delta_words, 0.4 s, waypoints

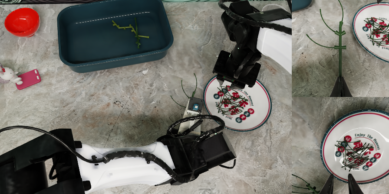R 214 625 357, -1 100 6, 91 3 -42, 25. L 101 667 242, 15 69 70, 97 2 -23, 4. Camera 716, -1 89 45, 100 1 0

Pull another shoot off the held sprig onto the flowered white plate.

R left 55 up 8 away 22 tipnear 4 ccw 22 tipright 1 open 1 L tipaway 0 close 4
